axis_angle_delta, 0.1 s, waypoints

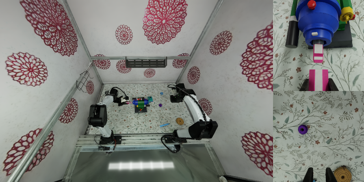R 301 -306 203, 34 0 -94, -1 -100 0, 17. L 345 168 110, 18 -71 -69, -98 -4 -21, 26. Camera -137 65 878, 65 -1 -76, -2 -100 0

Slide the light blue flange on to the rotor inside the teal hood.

right position: 0.0 0.0 0.0; rotation: 0.40 -0.11 0.91 0.4; gripper: 1.8
left position: 0.1 -0.2 0.0; rotation: 0.06 -1.00 -0.08 6.3; gripper: 0.0
